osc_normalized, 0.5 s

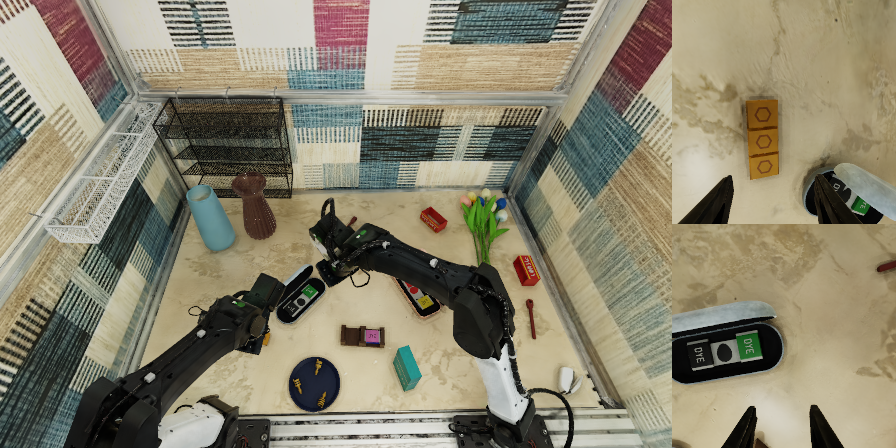R 350 65 112, 30 26 -92, 59 -81 -3, 38. L 219 262 70, 32 22 -92, 94 -19 28, 57. Camera -108 54 875, 63 0 -77, -1 -100 -1

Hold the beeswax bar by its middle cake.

[0.000, 0.000, 0.002, 0.006, -0.001, -0.008, 0.18, 0.019, 0.028, -0.130, 0.086, 0.179, 0.009, -0.21]
